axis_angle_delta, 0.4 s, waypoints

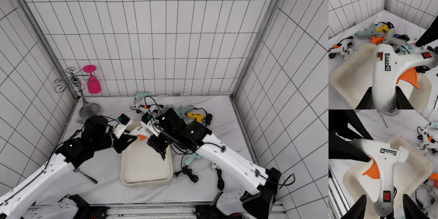R 235 -18 270, 38 55 -74, 81 -58 -1, 55. L 258 78 253, 51 -66 -55, -76 -64 7, 33. Camera -134 -61 891, 65 0 -76, -1 -100 -1

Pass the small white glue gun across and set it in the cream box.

right position: -1.8 -5.8 1.2; rotation: -0.71 0.34 -0.61 1.1; gripper: 5.6
left position: 0.1 0.0 0.1; rotation: -0.65 -0.27 0.71 1.2; gripper: 0.0
